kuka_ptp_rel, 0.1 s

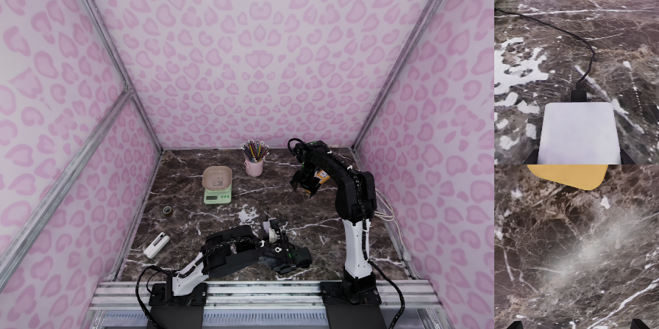R joints 15 126 110 -82 0 51, 381 -195 90, -15 -2 -99, -58 -81 10, 72. L joints -78 128 72 -26 -62 -81, 229 -42 19, 87 14 -47, 16 -99 0, 50. Camera -119 50 885, 64 1 -77, -1 -100 -1

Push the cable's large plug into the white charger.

R: PTP_REL {A1 -0.67, A2 0.29, A3 0.22, A4 0.49, A5 0.47, A6 0.53}
R: GRIP(72.0)
L: GRIP(37.7)
